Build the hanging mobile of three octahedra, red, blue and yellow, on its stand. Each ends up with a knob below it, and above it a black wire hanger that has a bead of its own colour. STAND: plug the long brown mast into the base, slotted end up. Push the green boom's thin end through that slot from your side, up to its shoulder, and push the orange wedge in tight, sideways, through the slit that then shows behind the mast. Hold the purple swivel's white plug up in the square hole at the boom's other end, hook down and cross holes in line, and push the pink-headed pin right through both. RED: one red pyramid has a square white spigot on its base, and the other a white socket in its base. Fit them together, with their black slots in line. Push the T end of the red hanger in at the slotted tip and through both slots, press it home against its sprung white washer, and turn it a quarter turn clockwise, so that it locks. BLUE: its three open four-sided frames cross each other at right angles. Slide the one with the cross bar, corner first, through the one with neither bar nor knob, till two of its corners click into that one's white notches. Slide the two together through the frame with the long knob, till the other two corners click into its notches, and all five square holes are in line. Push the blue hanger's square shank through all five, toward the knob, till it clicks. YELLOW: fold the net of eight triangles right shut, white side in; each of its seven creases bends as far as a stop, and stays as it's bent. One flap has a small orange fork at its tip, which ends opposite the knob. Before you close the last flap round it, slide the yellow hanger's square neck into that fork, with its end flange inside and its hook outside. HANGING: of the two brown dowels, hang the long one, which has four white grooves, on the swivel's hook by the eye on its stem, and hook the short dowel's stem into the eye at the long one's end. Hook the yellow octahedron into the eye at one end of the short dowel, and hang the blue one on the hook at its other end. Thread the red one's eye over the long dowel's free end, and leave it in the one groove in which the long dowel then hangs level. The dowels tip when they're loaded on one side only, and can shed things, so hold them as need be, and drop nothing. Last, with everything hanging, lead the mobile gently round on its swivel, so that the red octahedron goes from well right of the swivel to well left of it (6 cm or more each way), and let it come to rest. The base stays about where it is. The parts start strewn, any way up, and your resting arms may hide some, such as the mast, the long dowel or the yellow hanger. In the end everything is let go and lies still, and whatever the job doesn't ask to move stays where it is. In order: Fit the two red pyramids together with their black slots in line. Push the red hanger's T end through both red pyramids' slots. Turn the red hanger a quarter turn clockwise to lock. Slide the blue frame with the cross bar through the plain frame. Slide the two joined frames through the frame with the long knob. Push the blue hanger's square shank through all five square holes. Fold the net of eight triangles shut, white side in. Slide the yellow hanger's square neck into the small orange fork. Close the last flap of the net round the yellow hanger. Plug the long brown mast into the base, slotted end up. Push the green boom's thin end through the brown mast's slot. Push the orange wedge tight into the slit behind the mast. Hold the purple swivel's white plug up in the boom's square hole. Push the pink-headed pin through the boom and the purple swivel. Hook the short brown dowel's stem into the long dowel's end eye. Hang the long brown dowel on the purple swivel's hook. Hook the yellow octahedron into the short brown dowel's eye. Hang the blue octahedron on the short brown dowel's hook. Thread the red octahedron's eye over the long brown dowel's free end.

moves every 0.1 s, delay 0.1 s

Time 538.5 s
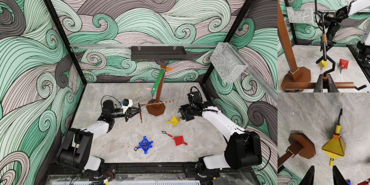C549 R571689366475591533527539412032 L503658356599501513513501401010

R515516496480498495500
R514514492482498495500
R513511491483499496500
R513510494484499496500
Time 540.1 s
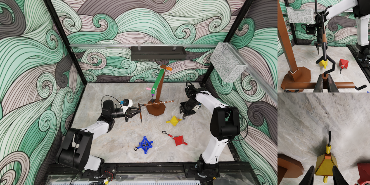C549 R579698370483599498533504406032 L503658356599501513513501401010

R505502492495501498500
R503501494497501499500
R502500497
hold
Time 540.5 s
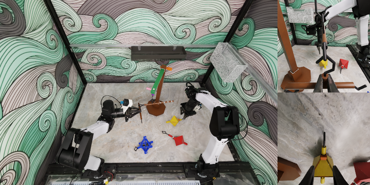C549 R580699368485599494532500405032 L503658356599501513513501401010

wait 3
R498511501
R497519500500501500500
R496525500
R495527498499502500500
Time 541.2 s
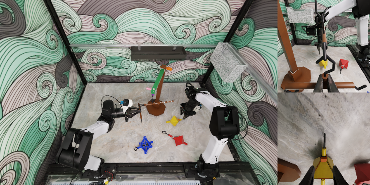C549 R580701368485599494532499405032 L503658356599501513513501401010

R495523499
R495519500
R495516500
R495515499
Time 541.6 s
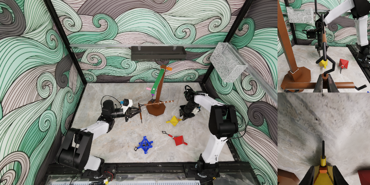C549 R580706368485599494530499405032 L503658356599501513513501401010

R494515498
R494515497
R494515496
R494512496
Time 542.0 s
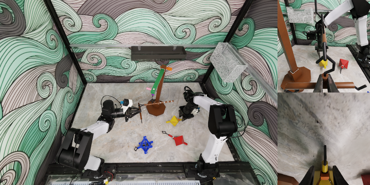C549 R580709369485599495529499404032 L503658356599501513513501401010

R495509496
R495507496
R495506496
R495506495
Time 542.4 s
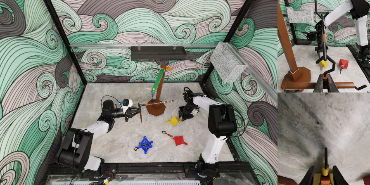C549 R580710369485599495529500404032 L503658356599501513513501401010

R495506495
R496505496
R498503498
hold
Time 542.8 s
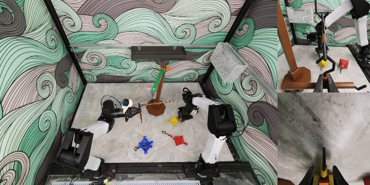C549 R578711368485599494530499405032 L503658356599501513513501401010

hold
hold
hold
R500500499500501500468
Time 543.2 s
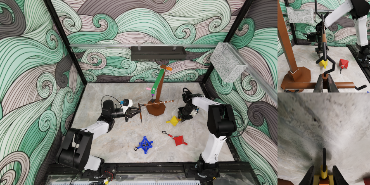C549 R578712368485599494530499405032 L503658356599501513513501401010

R500500499500501500468
R500500499500500500488
R500500499500500500492
R500500499500500501492
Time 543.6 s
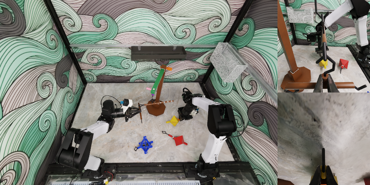C549 R578712368485599495529499404010 L503658356599501513513501401010

R500500499500500500492
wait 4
R500488500
R500476500
R498466501503498500492
R496456504507495501492
R491457507514490502492
R488461508519486503492
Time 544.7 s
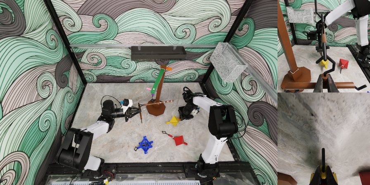C549 R578707367485599495531499405010 L503658356599501513513501401010

R485469508521483504492
R484475508522481504492
R483477512524480504492
R482476516526480505492
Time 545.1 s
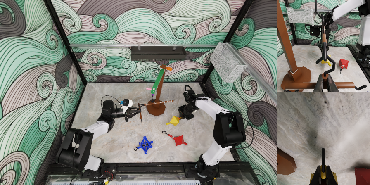C549 R575700365483598507544514411010 L503658356599501513513501401010

R481474518527480505492
R481472519528480506492
R480472520529479506492
R479471520529479506492
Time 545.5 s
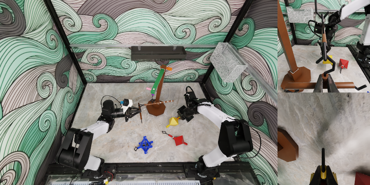C549 R571697365476595522558531425010 L503658356599501513513501401010

R478470521530479506492
R478469521530479506492
R478468521531479506492
R477466521531479506492
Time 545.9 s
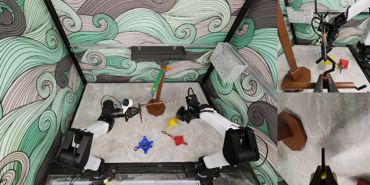C549 R567695365467588534568547443010 L503658356599501513513501401010

R477465522532478506492
R478464522533479506492
R478464521533478506492
R478463520534478506492
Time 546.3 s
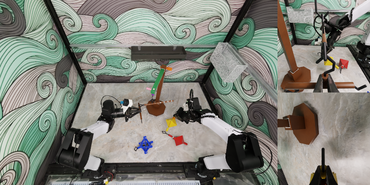C549 R562693366457579543573559466010 L503658356599501513513501401010

R477462521534478506492
R477461520535478507492
R477461520535479507492
R478460519535478507492
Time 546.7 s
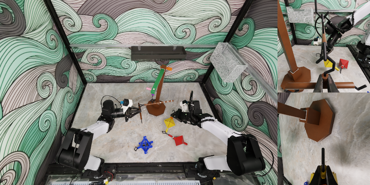C549 R557692367445568548574566492010 L503658356599501513513501401010

R478459518536478507492
R479460518536478507492
R480464516535479507492
R480466515535479506492
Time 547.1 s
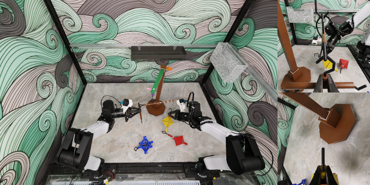C549 R552689368432554550569569520010 L503658356599501513513501401010

R481465514535479506492
R481464513536479507492
R481465512536479507492
R482466511536478507492
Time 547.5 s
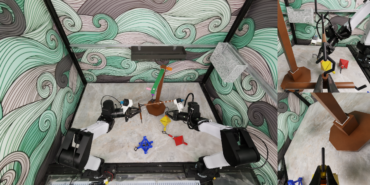C549 R546687369421540546560566545010 L503658356599501513513501401010

R481466509536478507492
R481466507536478507492
R482465507537478507492
R482464507538478507492
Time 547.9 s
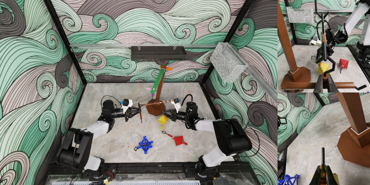C549 R542687370411527537546558567010 L503658356599501513513501401010

R482464508538478507492
R482463508538479507492
R482463506538479507492
R482464503537478507492
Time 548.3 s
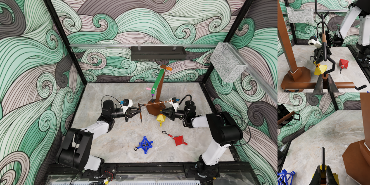C549 R537685371405515526530544585010 L503658356599501513513501401010

R482466502536478506492
R482467501536478506492
R481471500533481506492
R479475499529483505492
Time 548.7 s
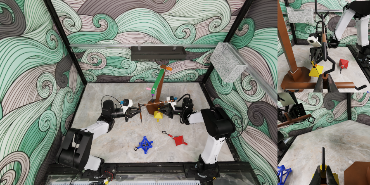C549 R532680372401505510511522597010 L503658356599501513513501401010

R474479499522488504492
R470480500518493504492
R467483502514496503492
R467485505511499503492
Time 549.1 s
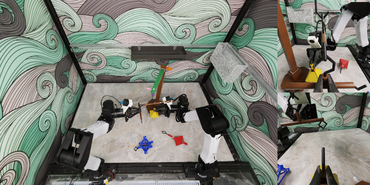C549 R524678370400502497497509600010 L503658356599501513513501401010

R467485509509501503492
R469486511508503503492
R477487511508503503492
R481487512507503503492
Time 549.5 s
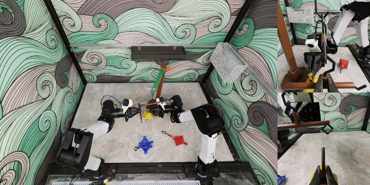C549 R514678368400502495495506600010 L503658356599501513513501401010

R483486512507503503492
R483485511507502503492
R484486509507502503492
R487487510506502503492
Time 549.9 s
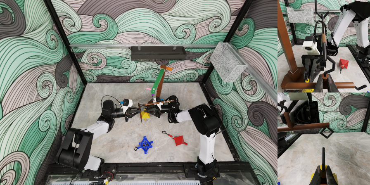C549 R509677369400502495496505600010 L503658356599501513513501401010

R488487510506502502492
R488487510506502502492
R487486509506501503492
R488486509507501503492
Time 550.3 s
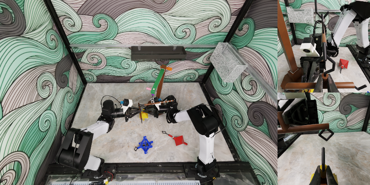C549 R506678369400502496496506600010 L503658356599501513513501401010

R491486509507501503492
R494486509507501503492
R496485509507501503492
R496485509507501503492
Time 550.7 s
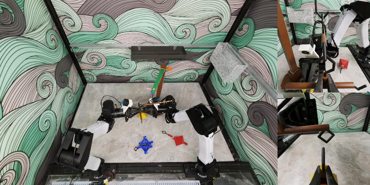C549 R504678369400502496496506600010 L503658356599501513513501401010

R496485509507501503492
R496485509507501503492
R497487507506501503492
R499493503504501502492
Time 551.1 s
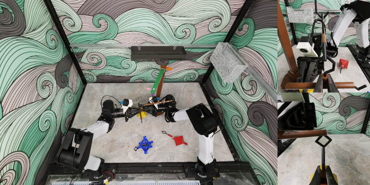C549 R504676371400501497497503600010 L503658356599501513513501401010

R500497501
R500498500
hold
hold
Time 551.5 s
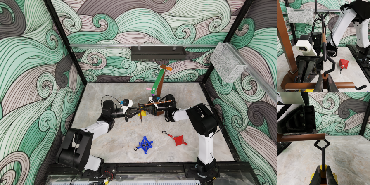C549 R503674371400500497497501600010 L503658356599501513513501401010

hold
hold
hold
hold
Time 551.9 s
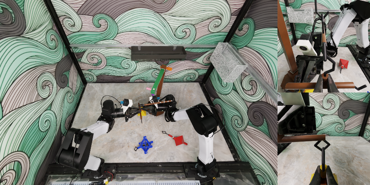C549 R503674371400500497497500600010 L503658356599501513513501401010

R498501499499500498492
R497500498498500496492
R494501498497500496492
R493498499498500497492
R494493499
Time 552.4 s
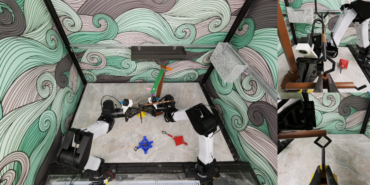C549 R502677371400503497497502600010 L503658356599501513513501401010

R494491500
R492490499
R493489499
R495489499
